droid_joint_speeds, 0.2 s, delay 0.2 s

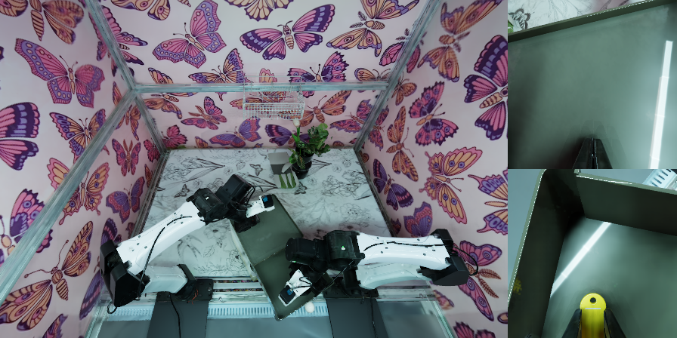R joints 84 61 54 -64 -20 -42, -35 -78 168, -33 35 -88, 77 63 -4, 20. L joints -48 72 69 -55 17 26, 174 38 223, 12 -58 -81, -98 -21 0, 0. Camera -153 47 902, 64 0 -77, -1 -100 -1

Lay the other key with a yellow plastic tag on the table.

[0.02, -0.01, 0.00, 0.01, 0.02, 0.03, 0.83, 0.00, 0.00, 0.00, 0.00, 0.00, 0.00, 1.00]
